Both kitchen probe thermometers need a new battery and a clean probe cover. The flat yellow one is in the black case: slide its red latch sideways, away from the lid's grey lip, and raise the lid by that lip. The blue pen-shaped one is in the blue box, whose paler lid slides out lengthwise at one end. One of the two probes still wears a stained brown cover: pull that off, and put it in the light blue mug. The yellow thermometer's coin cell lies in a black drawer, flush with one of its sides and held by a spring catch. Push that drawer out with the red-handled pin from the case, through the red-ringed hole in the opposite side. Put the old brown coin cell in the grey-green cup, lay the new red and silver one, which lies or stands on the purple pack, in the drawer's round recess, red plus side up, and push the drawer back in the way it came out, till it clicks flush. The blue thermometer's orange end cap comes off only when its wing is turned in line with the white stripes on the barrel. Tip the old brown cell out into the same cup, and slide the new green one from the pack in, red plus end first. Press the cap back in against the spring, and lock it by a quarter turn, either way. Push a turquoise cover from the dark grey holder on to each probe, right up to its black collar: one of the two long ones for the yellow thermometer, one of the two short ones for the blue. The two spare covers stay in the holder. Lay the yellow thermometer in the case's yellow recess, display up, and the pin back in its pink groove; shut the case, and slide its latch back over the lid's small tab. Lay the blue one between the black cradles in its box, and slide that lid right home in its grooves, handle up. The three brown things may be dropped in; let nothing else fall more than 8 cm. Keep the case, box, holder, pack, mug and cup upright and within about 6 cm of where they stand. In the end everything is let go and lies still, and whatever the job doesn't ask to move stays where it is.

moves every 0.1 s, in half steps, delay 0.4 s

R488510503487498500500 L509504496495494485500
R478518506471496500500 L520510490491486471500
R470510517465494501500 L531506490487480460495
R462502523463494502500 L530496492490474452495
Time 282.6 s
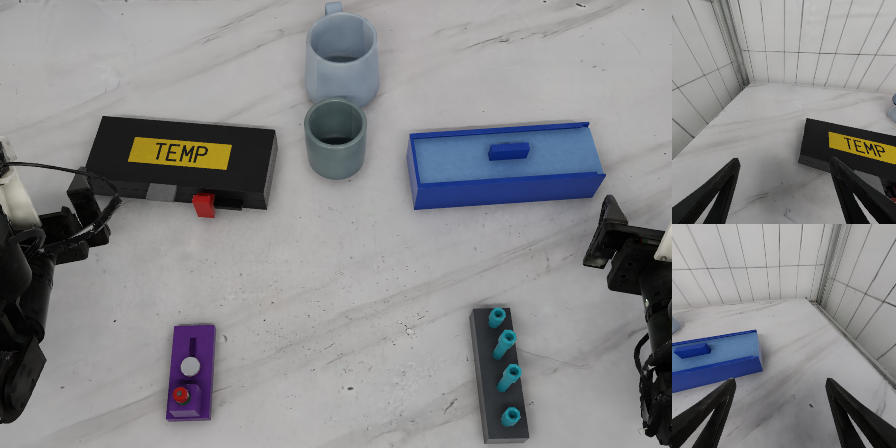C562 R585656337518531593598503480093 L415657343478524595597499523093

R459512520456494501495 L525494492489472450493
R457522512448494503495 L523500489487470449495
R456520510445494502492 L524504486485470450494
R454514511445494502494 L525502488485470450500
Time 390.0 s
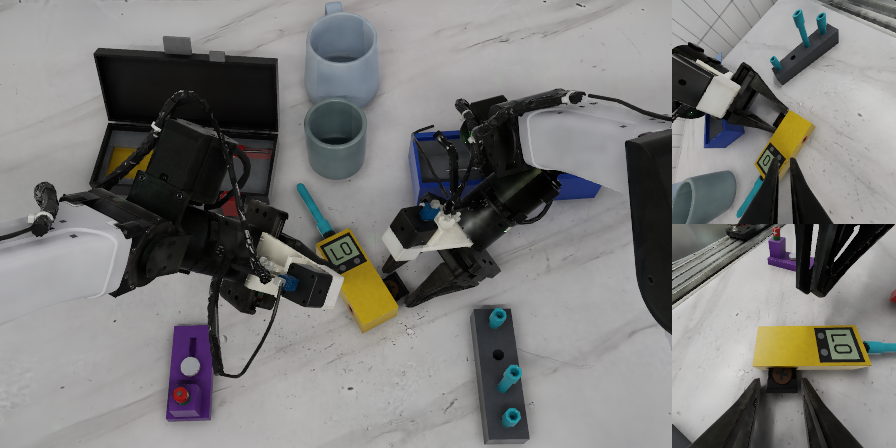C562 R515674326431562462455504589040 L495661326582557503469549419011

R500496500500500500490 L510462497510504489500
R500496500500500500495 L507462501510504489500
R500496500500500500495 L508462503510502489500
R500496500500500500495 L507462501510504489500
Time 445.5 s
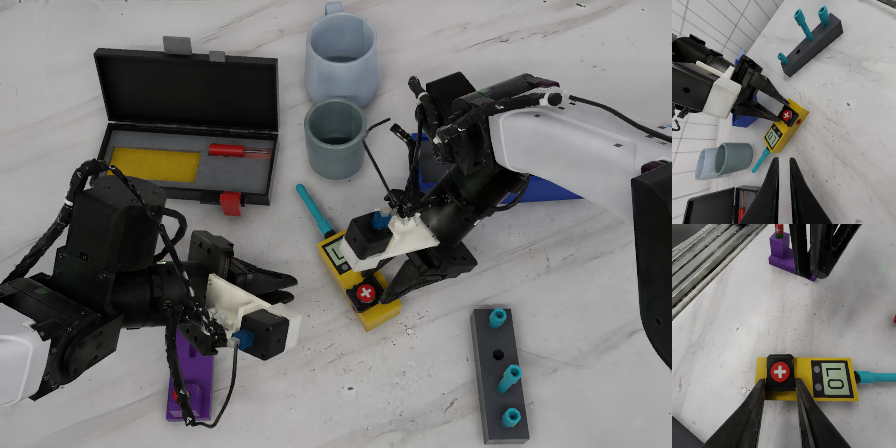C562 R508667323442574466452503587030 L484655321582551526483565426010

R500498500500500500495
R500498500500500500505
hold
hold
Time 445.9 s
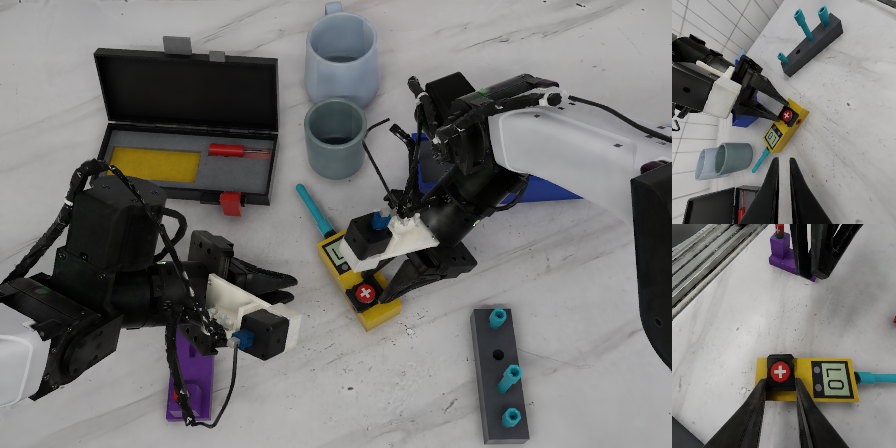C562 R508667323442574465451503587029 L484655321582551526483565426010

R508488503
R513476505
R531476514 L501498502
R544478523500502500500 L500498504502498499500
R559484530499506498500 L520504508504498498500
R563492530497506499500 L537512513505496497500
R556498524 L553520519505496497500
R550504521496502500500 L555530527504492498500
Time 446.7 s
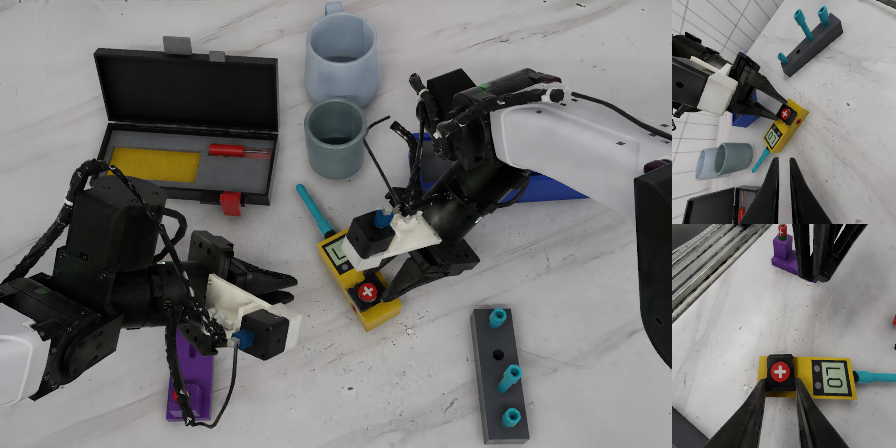C562 R509666323443574465450503587029 L484655321582551526483565426010

R534512510 L554526534505488497500
R522518505 L556522538509486496500
R512522501 L555520536509488496500
R506524499 L550520534507488497500
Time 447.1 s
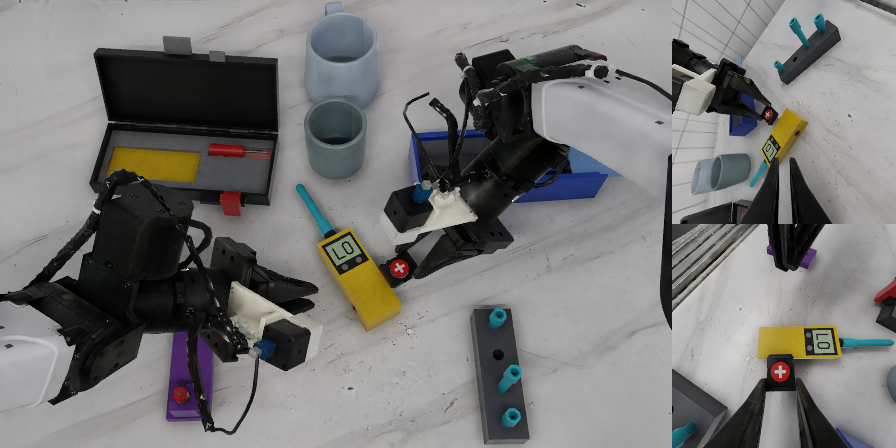C562 R518665329442575468453501588029 L491657319584550523481565427010

R504518500 L533512531505488497500
R504520500 L515504526505488497500
R504524498 L504500522504490498500
R501524493497504499500 L501514520504492498500
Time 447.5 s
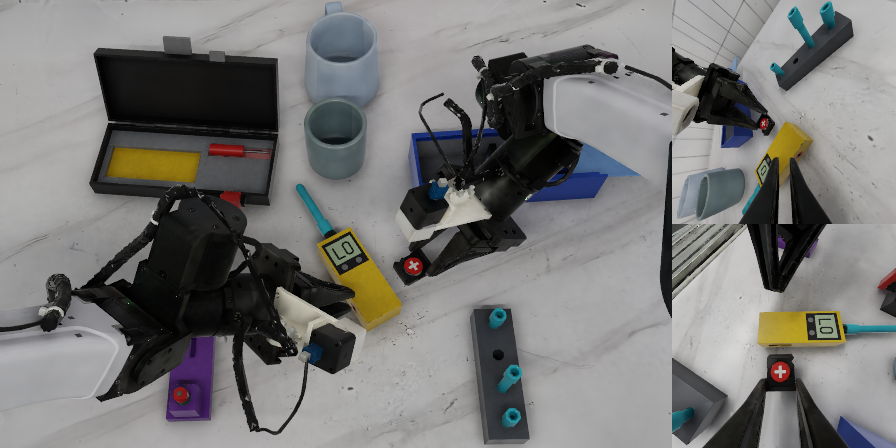C562 R522668331442575467453502588029 L500662321584550524481566428010

R497520493 L500524518502492499500
R497512495 L499526516502492499500
R494506496 L497528512500492500500
R492504493 L496526511500492500500
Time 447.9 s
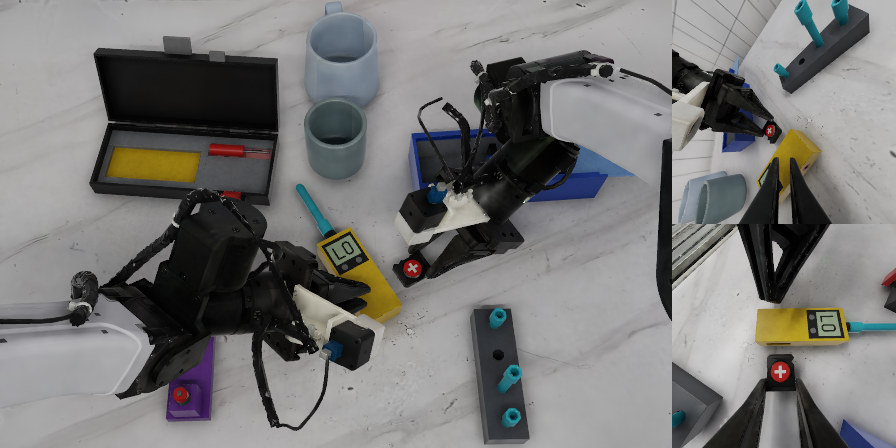C562 R522670331442575468453502588029 L503662322584548526483568429010

R492502493 L494528510500492500500
R495500494 L493532508499492503500
R498496496 L491536504497492504500
R501496497 L490536503497492504500
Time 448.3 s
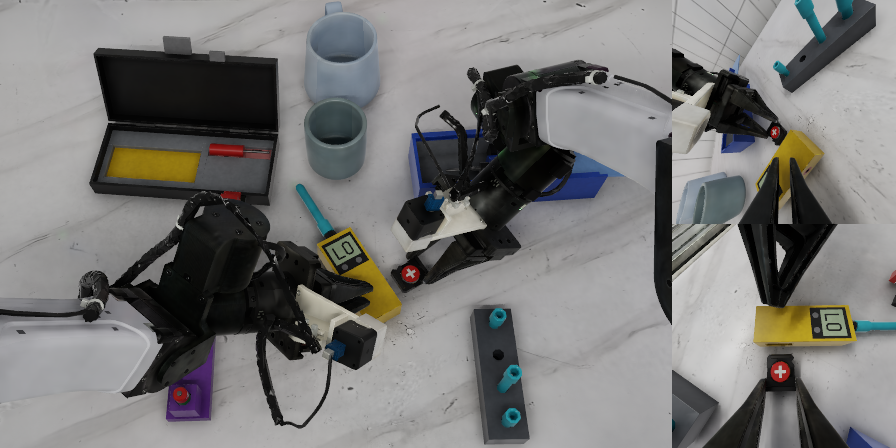C562 R521672330442575468453502588029 L504664323584547526483569429010

R501496497 L490534503497492504500
R501496497 L490528503497494504500
R500494500 L490524503497494504500
R500494500 L490524503496494502500
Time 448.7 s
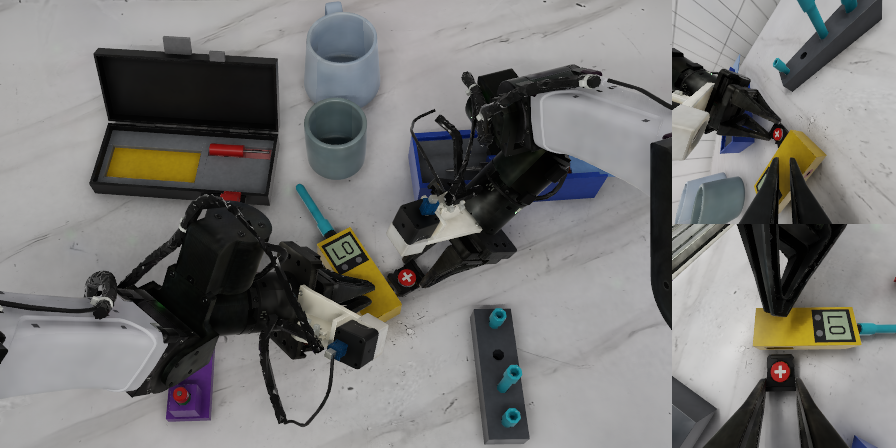C562 R520672329442575467453502588029 L504665324584547527484569430010

R499492503 L490524503496494502500
R499492503 L490524503497494504500
R499492503 L489522501497494504500
R499492503 L488522499495494504500
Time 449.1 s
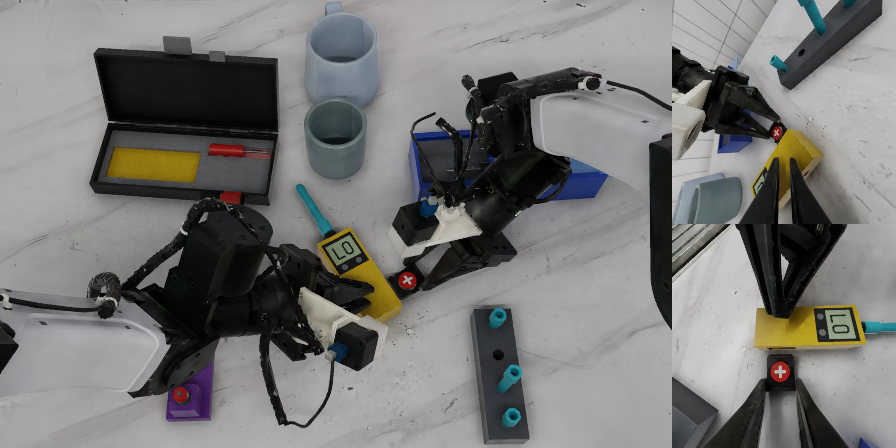C562 R520673329442575467454504589029 L504666324584547527484569430010

R499492503 L488522499494494505500
R499492503 L490520498494496505500
R498494501 L491520495495498507500
L491520495495498507500
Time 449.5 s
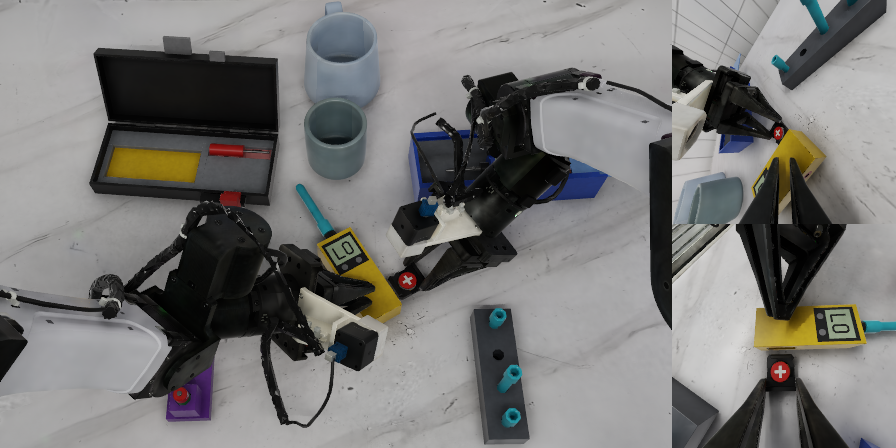C562 R520673329442575467454504589029 L504667324585546528485570430010

L491520495495498507500
L491520495495498507500
L491518495495498507500
R496498500 L491518495495498507500
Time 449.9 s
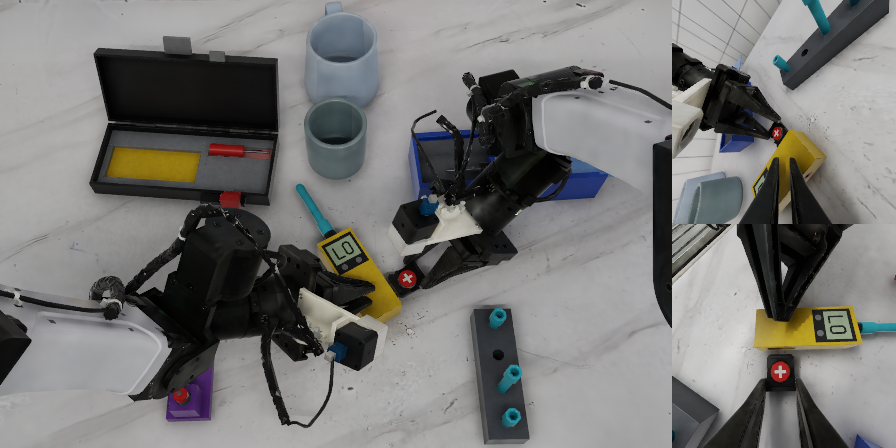C562 R520672329442575468454503589029 L504667324585545528486570430010

R493498499 L491518495495498507500
R489498496 L491520495495498507500
R487498495 L491518495495498507500
R483498493 L491518495495498507500
R480500490 L491518495495498507500
R480502490 L491518495495498507500
R479502488 L491520495495498507500
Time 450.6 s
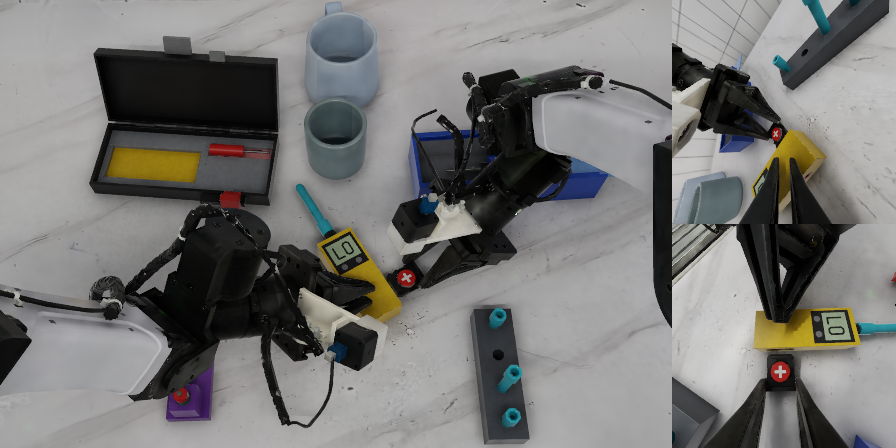C562 R520672329442575468455503589029 L504667324585545528486570430010

R479500488 L491520495495498507500
R478498486 L491518495495498507500
R478498491 L491518495495498507500
R481498489 L491518495495498507500
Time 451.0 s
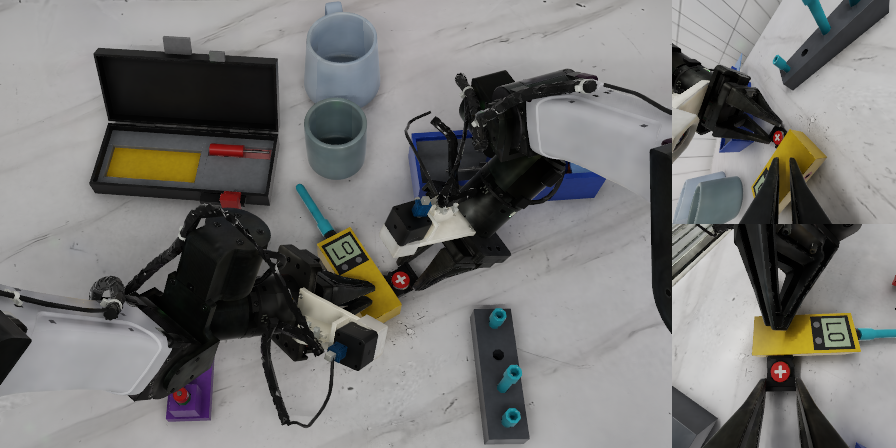C562 R518672328442575468455503589029 L504667324585545528486570430010

R486498494 L491520495495498507500
R489498496 L491518495495498507500
R492498497 L492520493495498507500
R492498497 L492518493495498507500
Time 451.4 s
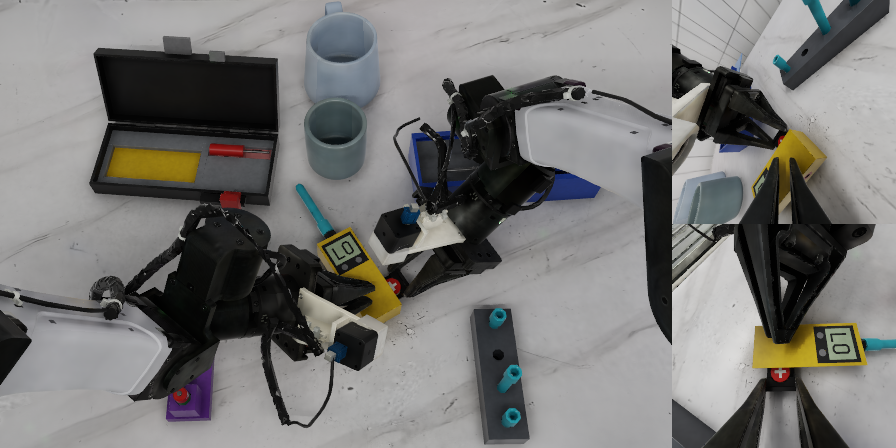C562 R516672327442575468455504589029 L504667324585545528486570430010

R492498497 L491518495495498507500
R492498497 L489518496495498507500
R495498498 L489518496495498507500
R497498499 L491518495495498507500
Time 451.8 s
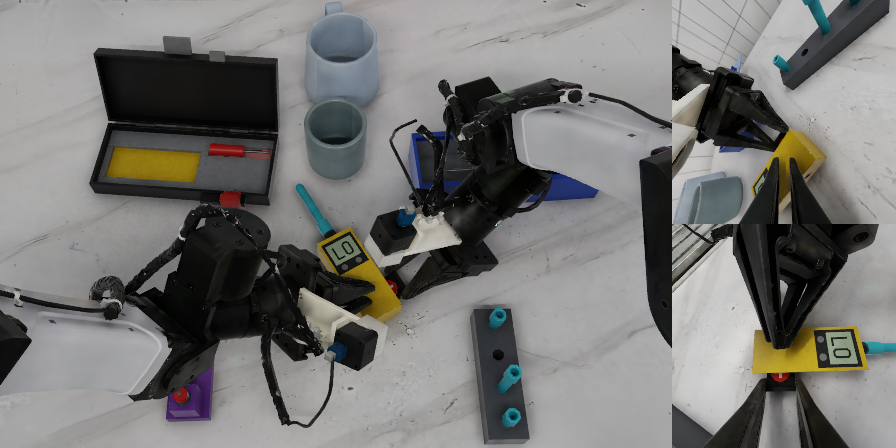C562 R515672326442575468455504589029 L504667324585545528486570430010

L493518495495498507500
L491518495495498507500
R499498498500500500518 L491518495495498507500
R500498500500500500518 L491518495495498507500
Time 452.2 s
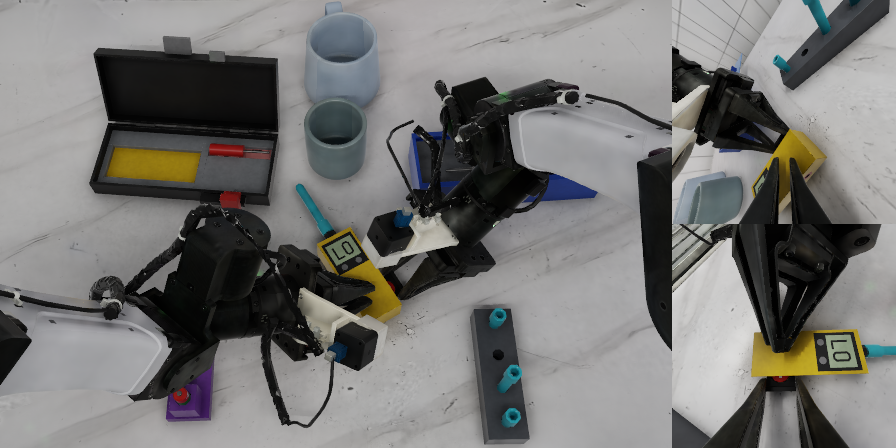C562 R514672326442575468455503589029 L504667324585545529486570430010

R500500500500500500511 L491520495495498507500
R502504499 L491520495495498507500
R503506501 L491518495495498507500
R502506499 L491518495495498507500
